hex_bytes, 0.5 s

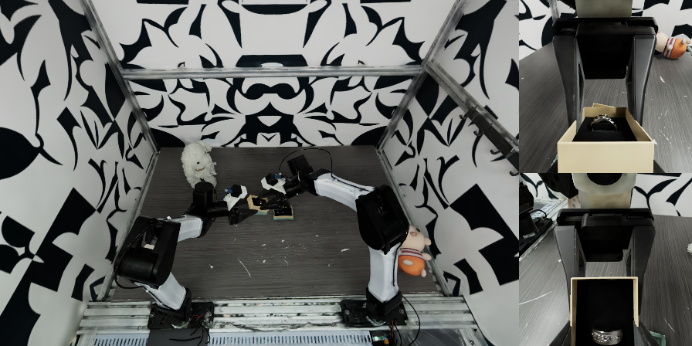R 11 734 455, -90 37 -24, -25 3 97, 46. L -23 745 446, 94 22 25, 26 -1 -97, 46. Camera 886, 0 78 63, 100 0 0

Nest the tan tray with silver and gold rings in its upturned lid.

8057FD7FE7FA80081383A80680B8087EC7E780700B
